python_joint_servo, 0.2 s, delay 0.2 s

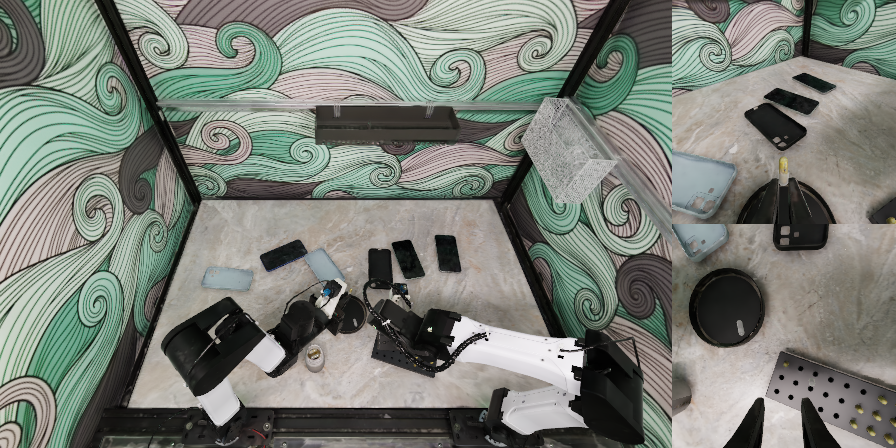R joints 61 79 49 -39 18 58, 192 -72 107, 46 14 -88, 2 -99 -15, 27. L joints -43 97 17 66 0 0, 283 35 115, 71 -67 -22, -69 -73 -1, 9. Camera -135 62 908, 64 0 -77, 0 -100 0
right.servo_j([1.057, 1.384, 0.856, -0.676, 0.322, 1.017])
right.gripper.move(0.027)
left.servo_j([-0.750, 1.692, 0.304, 1.157, -0.003, 0.004])
left.gripper.move(0.009)

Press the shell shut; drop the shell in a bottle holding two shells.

right.servo_j([1.102, 1.595, 0.877, -0.751, 0.432, 1.413])
right.gripper.move(0.028)
left.gripper.move(0.007)
